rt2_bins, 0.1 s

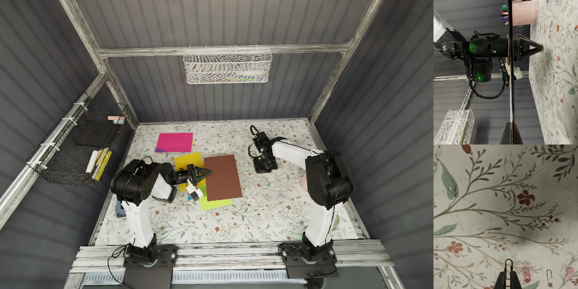R 354 -189 40, 11 -3 -99, 7 -100 4, 6. L 308 77 123, 17 -99 0, 6 1 -100, 0. Camera -79 23 821, 62 2 -79, -1 -100 -3

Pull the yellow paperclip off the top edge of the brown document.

0 125 127 124 129 128 132 252 134 134 127 130 130 137 255
